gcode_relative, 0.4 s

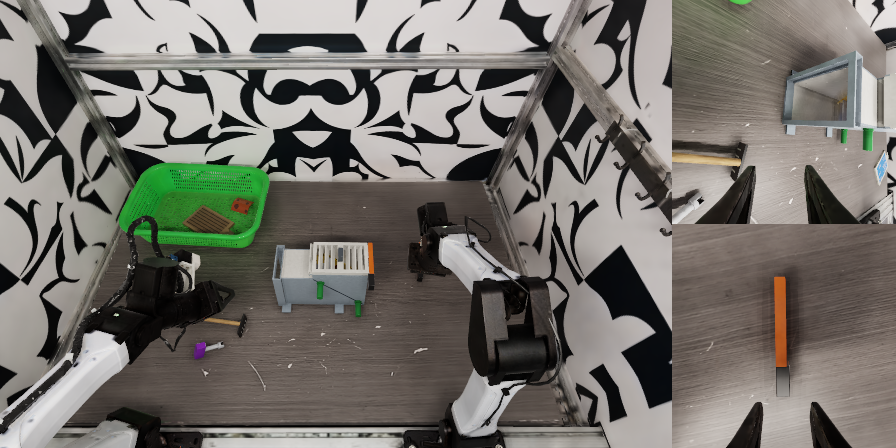R 395 -292 70, 35 -9 -93, -16 -99 3, 31. L 274 176 136, 55 -48 -69, 7 -79 61, 34. Camera -108 -57 884, 62 -1 -79, -1 -100 1

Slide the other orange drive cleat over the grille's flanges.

T1 G91 G1 X-0.2 Y-0.2 Z-0.6 A0.3 B0.3 C0.1 S31.7
T2 G91 G1 X0.0 Y0.0 Z0.0 A0.0 B0.0 C0.0 S34.2
